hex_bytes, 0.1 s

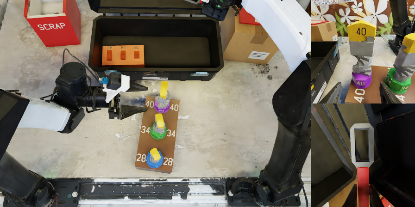R 177 536 517, 1 82 57, 35 -54 77, 16. L -23 596 238, 99 12 1, 1 0 -100, 57. Camera 721, 2 94 35, 100 -2 0

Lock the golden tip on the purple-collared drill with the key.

7FE8087FC800800800FFF8008008008008008005E0
